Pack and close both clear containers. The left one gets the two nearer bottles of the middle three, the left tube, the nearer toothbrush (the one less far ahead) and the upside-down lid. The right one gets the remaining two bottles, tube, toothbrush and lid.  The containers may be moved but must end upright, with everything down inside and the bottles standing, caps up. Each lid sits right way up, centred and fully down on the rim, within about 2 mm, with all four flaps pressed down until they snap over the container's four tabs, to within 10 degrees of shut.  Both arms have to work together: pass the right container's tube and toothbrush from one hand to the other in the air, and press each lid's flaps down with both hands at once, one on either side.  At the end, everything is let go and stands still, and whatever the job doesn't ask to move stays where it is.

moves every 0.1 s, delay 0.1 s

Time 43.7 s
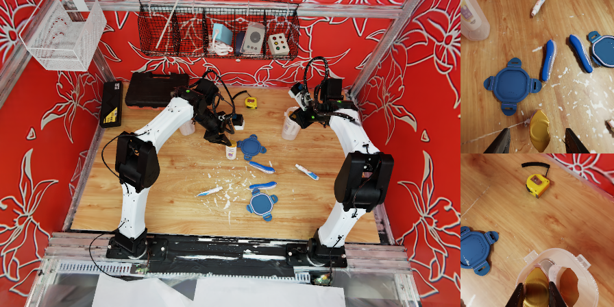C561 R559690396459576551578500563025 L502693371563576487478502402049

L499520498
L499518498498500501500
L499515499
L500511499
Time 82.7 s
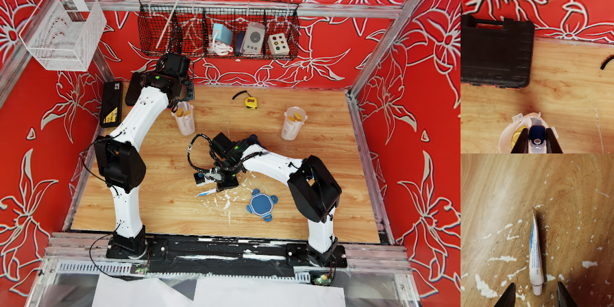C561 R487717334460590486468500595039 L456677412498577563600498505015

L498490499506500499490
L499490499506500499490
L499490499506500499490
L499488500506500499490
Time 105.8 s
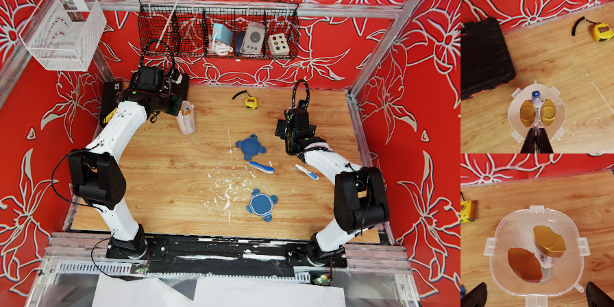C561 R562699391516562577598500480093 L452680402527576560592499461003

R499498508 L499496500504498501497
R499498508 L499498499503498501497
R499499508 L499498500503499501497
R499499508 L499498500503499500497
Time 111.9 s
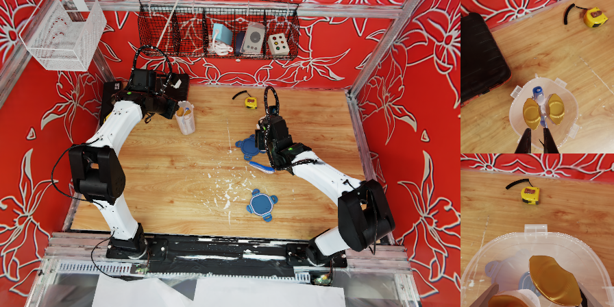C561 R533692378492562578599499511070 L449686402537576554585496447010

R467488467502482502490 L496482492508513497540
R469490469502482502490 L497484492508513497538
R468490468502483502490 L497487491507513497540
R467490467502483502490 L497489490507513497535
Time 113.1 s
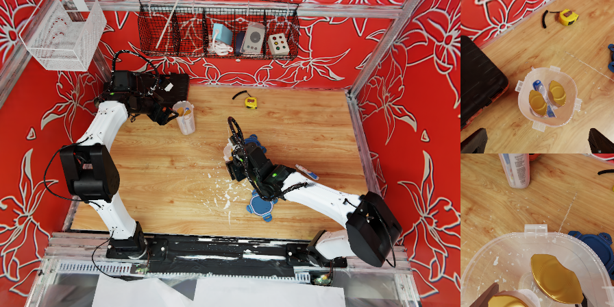C561 R503696351458565563583499556070 L443685400554569548567499426092

R473497475504488505490 L502513495503514496500
R480497482504490504490 L502509496503512496500
R486503489503493504490 L503510497504513496500
R491509494503494504490 L504509498505514496500
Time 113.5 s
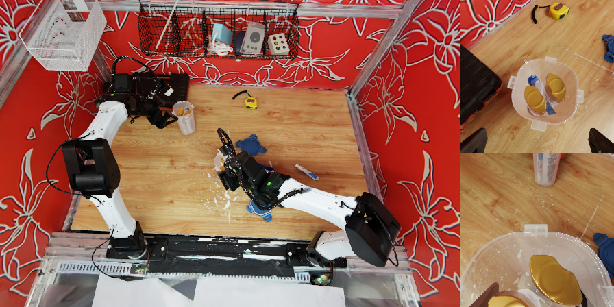C561 R496697344450564559576500565070 L443690400560568543560498420092

R493508496503496503490 L504505499505512496500
R494508496503497503490 L504503500505511496500
R494503499503498504490 L504499501505510496500
R494502499503498505490 L504497502506509496500
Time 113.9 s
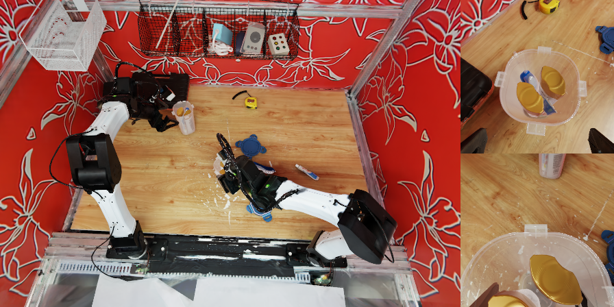C561 R495702343449565557574499567070 L444695400564567538552498415092

R494502498503498504490 L503498501505508496500
R495502498503498504490 L502498500504507496500
R495501499503499504490 L502498501504506496500
R495502499503499504490 L502497501504506496500
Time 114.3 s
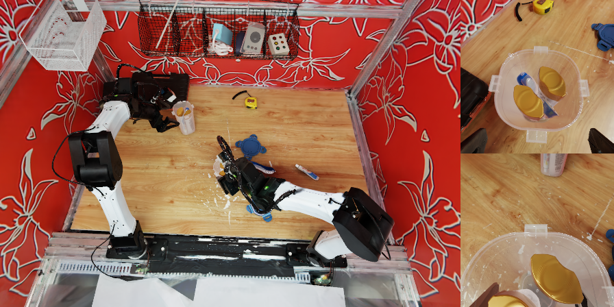C561 R495705343448564557574500567070 L445697401567565535547499412092

R496501499503499504490 L502496500504505496500
R497501498502499503490 L502494500503504496500
R498500497 L501493500503503496500
R499500497 L500492500503503496500
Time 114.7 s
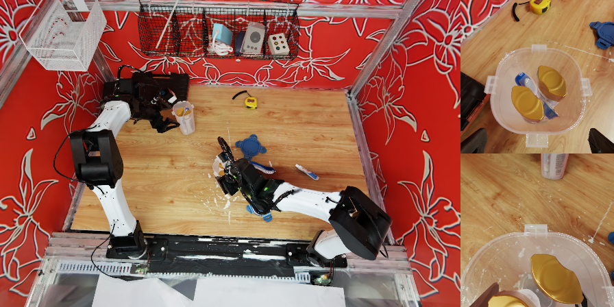C561 R494706343447562558574500568070 L445698401568565534545500411092

R499500496 L500493499503503496500
R499500496 L500493500503502496500
R499500496 L500494499502502497500
R500500496 L501496499
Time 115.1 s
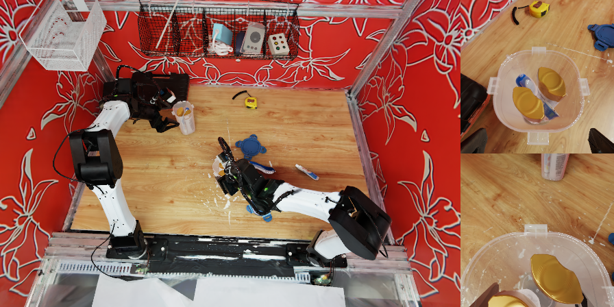C561 R494706343446561558574500568070 L445697401570563534544500410092

R500500497 L502497500
R501500498 L501498500
R501501498
R501501498
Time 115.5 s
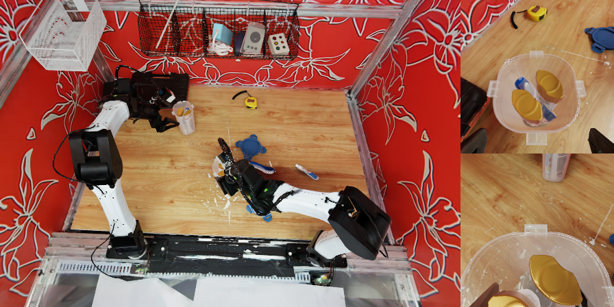C561 R494706343446560558573500568070 L445697401571561534543500410092

R501501498
R501501498
R502501499
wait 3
L506504506501499501500
L511508512501498501500
L510509512
L512514511
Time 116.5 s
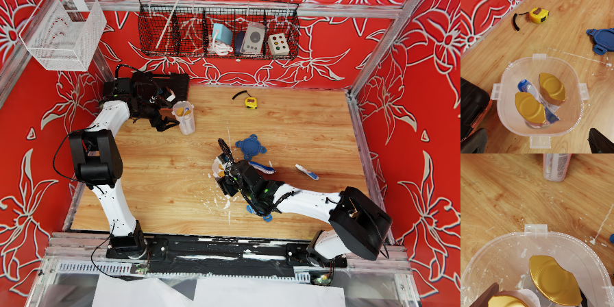C561 R494706343446560558573500568070 L446697402571561535543501410092

L513515510
L513516510
L509514507
L507515505
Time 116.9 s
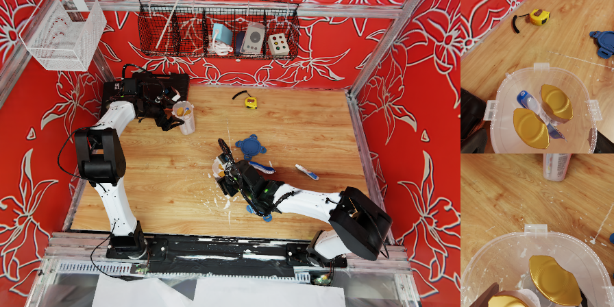C561 R494706343446560558573500568070 L450699404572560535543502410092

L506515504
L507516503498499501500
L509518502
L509519501497500501500
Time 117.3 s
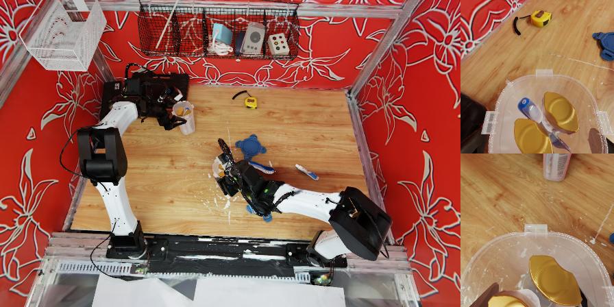C561 R494706343446560558573500568070 L452700406572560536543502410092

L509517502
L506514501
L504511501
L502510501
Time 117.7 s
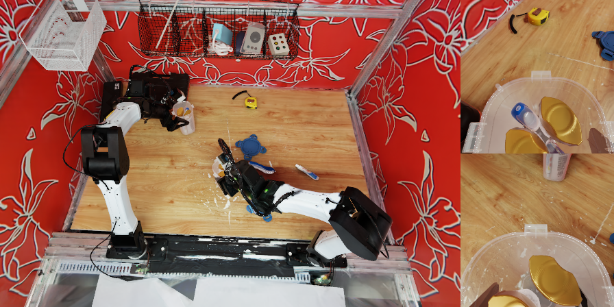C561 R494706343446560558573500568070 L453702406572560535542501409092

L502511500
L502511500
L502511500
L502511499
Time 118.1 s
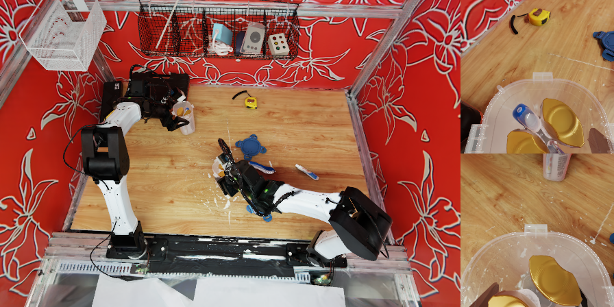C561 R494706343446560558573500568070 L454702406572560535543502410092

L501509498
L500505499
hold
hold
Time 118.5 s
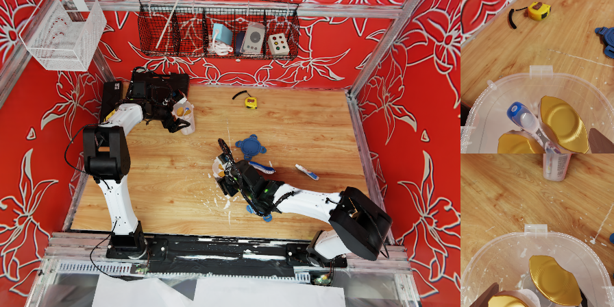C561 R494706343446560558573500568070 L454705406571561535543501410092

hold
hold
R500500500500500499525 L500499500500500500469
R500500500500500499525 L500499500500500500469
R499499500500500500518 L500499500500500500483
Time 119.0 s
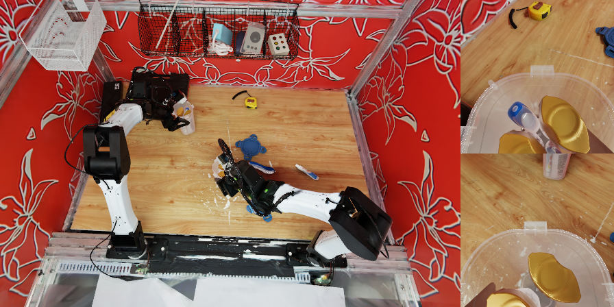C561 R494706342446562558573500568084 L454705406571561535543501410074

R497495502 L500499500500500500492
R496494503502500502500 L500499500500500500492
R496494503502500502500 L500499500500500500492
R501489498502500502500 L500491500
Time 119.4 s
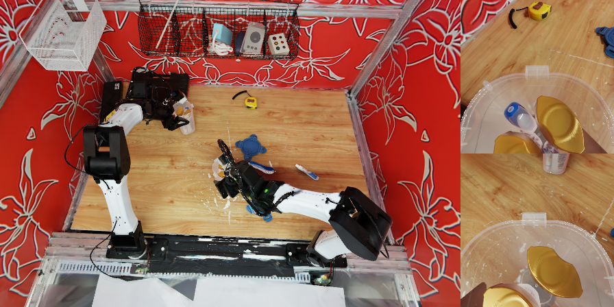C561 R495707342447563557573500568093 L454705406571561535543501410070

R507483493 L500482499
R514477485 L500471499
R520477478 L500460500
R526484474498498495500 L507456498503498499490
R530490474496497490500 L515456497506496498490
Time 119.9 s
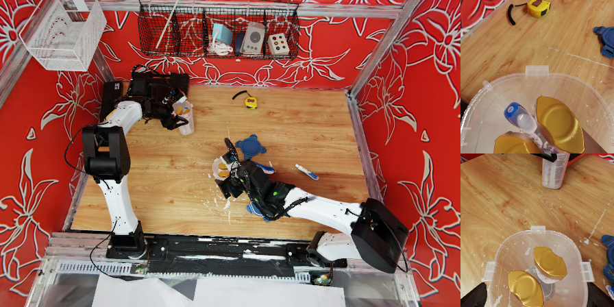C561 R497696338443557559572502569093 L454703405570564533544497410070

R533500481493494485500 L528460489506494498490
R532505487491491481500 L538459485508493498490
R525506492491489482500 L536459489510493497490
R525508498491488481500 L535460493511491497490
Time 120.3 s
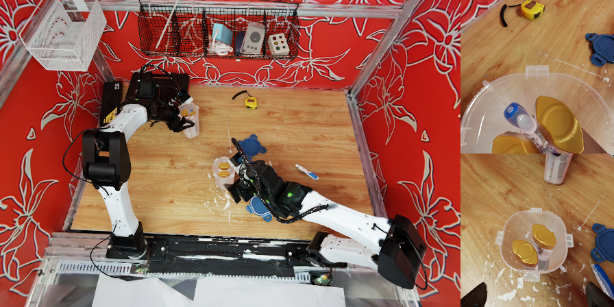C561 R505692334446565554570499572093 L462701399567566533548494413070

R525509500490486481500 L533461496512489497490
R524510503490486482500 L532463497512489497490
R524515510489486482460 L533465497511486497490
R524519515487485482460 L537466497511484497490
